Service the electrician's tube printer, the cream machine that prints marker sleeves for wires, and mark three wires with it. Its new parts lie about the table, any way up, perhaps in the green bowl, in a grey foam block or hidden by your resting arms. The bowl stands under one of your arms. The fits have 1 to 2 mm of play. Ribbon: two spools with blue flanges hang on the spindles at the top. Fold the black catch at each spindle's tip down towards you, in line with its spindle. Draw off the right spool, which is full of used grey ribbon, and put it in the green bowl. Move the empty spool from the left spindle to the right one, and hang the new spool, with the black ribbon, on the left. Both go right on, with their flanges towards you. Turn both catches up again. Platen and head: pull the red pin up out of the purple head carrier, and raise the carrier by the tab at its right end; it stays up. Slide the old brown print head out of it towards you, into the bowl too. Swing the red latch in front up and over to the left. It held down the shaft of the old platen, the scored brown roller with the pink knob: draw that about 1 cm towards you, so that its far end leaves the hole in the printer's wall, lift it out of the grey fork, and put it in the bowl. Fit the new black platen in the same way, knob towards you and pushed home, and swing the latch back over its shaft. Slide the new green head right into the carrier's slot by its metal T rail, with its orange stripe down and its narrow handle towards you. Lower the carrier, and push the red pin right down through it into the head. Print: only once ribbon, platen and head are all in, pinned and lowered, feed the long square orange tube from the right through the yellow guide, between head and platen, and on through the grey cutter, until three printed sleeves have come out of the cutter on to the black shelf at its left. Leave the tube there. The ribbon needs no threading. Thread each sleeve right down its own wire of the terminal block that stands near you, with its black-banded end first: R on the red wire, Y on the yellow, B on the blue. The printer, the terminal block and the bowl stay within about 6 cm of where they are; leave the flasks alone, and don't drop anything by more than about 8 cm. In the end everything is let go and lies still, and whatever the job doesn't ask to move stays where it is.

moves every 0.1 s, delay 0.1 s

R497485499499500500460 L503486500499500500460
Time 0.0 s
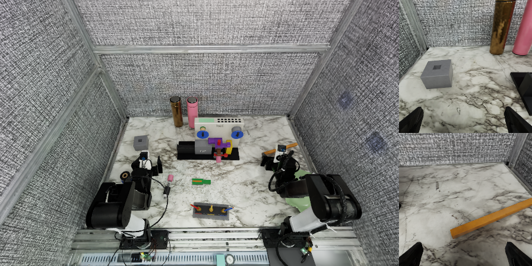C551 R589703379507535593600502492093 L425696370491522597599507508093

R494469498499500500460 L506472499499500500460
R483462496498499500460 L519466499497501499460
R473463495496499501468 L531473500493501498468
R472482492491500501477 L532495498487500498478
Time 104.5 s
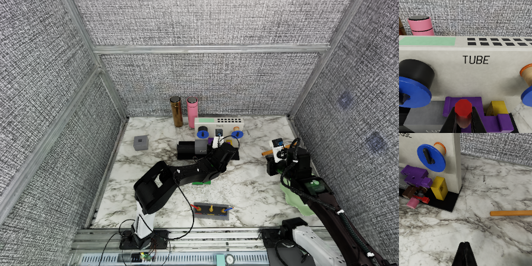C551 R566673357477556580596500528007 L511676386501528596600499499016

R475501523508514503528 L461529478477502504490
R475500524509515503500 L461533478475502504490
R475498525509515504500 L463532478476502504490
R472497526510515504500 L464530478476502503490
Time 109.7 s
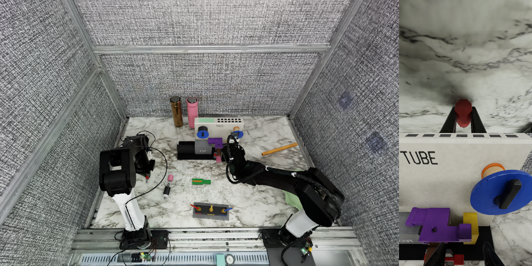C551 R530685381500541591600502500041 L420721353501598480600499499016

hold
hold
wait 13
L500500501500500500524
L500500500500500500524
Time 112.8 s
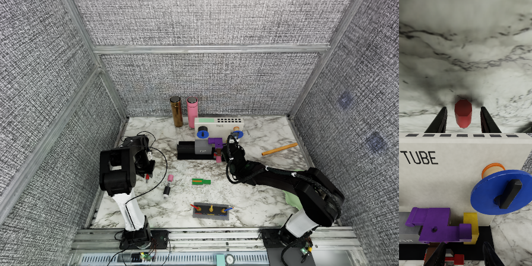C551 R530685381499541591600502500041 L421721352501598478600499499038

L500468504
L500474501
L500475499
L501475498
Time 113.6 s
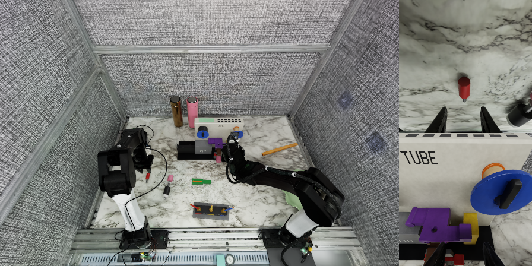C551 R530685381499541591600502500041 L420711353501597477600499500038

L500480501503501500500
L500480502504501500500
L500480502504501500500
L500483501504501500500
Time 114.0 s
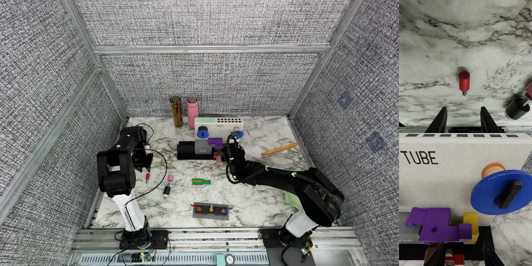C551 R530685381499541591600502500041 L420708353501597476600499500038

L501486501504501500500
L500488501504501500500
L500489501504501500500
L500489501504501500500
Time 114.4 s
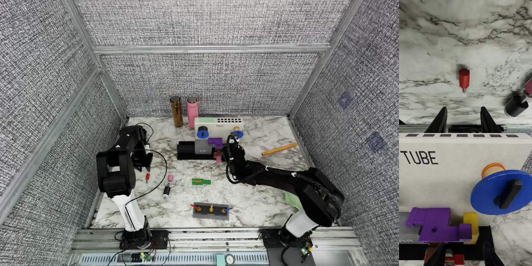C551 R530685381499541591600502500041 L420707353501597476600499500038

L500489501504501500500
L500491501503500500500
L500495501
hold
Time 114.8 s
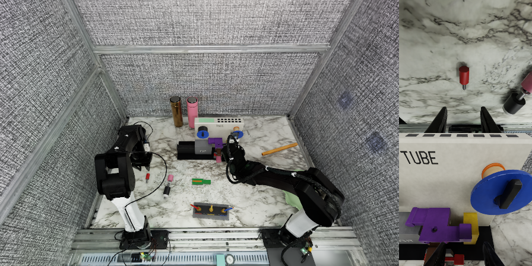C551 R530685381499541591600502500041 L420704354501598479600499500038

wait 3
R500502504
R499504508501500500500
R499507512
R498507513
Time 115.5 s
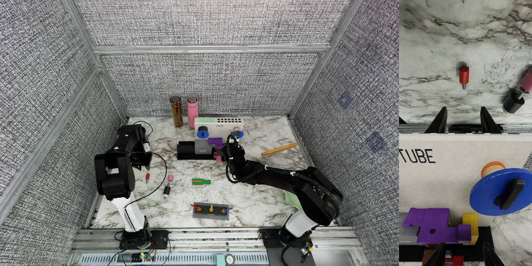C551 R530686382500541591600501499041 L420704354501598480600499500038

R499506513
R498504512
R498502510
R497501508
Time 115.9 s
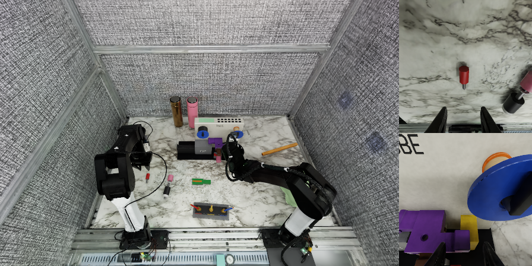C551 R531690386501542591600501498041 L420704354501598480600499500038

R497500506
R497501505
R497502505
R498504505
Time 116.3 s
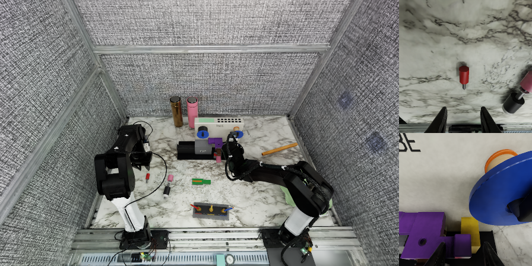C551 R531691387500541591600502499041 L420704354501598480600499500038

R498505504
R499502503
R499500502
hold
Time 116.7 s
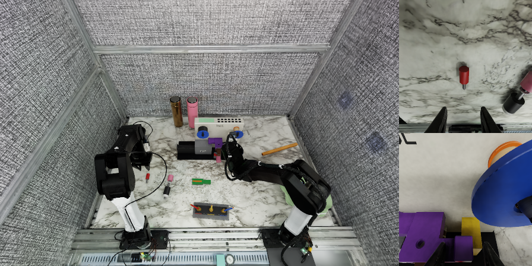C551 R530692388500541591600502499041 L420704354501598479600499500038

hold
hold
hold
hold
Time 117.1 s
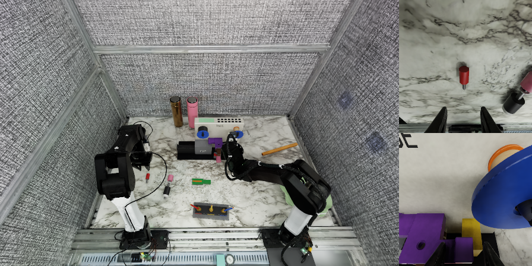C551 R530692389500540592600502499041 L420704354501598479600499500038

hold
R500502499
R500503499
R500503499499500499460
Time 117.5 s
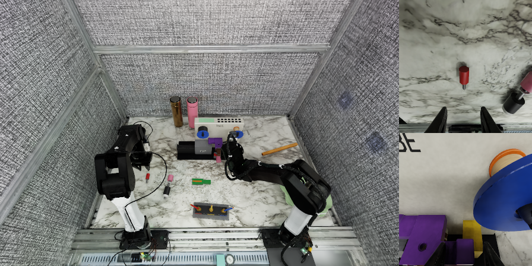C551 R530691389499539592600502500041 L420704354501598479600499500038

R500503499499500499460
R500502499499500500480
R500502499499500500481
R500502499499500500481
R500502499499500500481
R498495499499500492490
R497487499499500483490
R495481499498501476490
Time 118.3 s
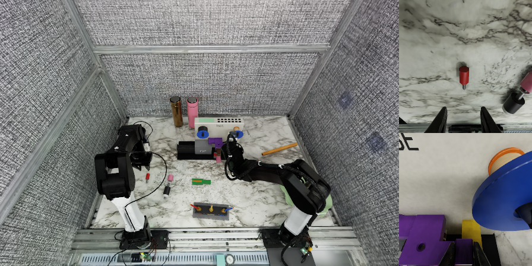C551 R530691389501540592600500499020 L420704354501598479600499500038

R494477500498501471490
R492476499498501469490
R491477499499501469490
R489478499500501469490
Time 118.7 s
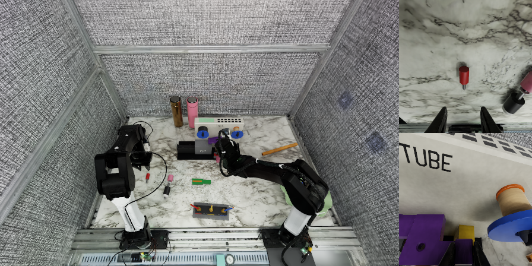C551 R528685389511539591597475499020 L420704354501598479600499500038

R488479499500501470490
R487480500500501470490
R485481500500501469490
R484482499499501469490
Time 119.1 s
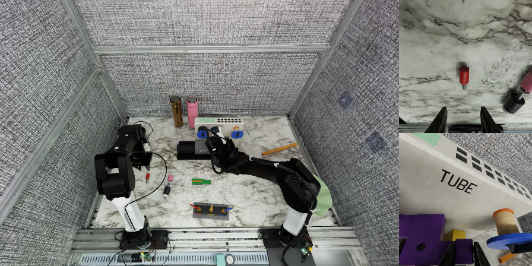C551 R525679389522535591586448499020 L420704354501598479600499500038

R483483500499501469490
R489489500500501478490
R495494500500501487490
R499497500500501493490
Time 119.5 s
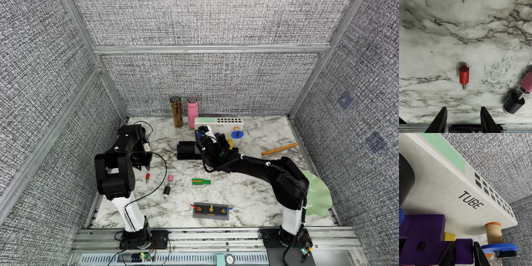C551 R520674389530528591570429499020 L420704354501598479600499500038

R499498500500501495490
R500498500500501495523
R500498500500501495523
R500498500500501496519
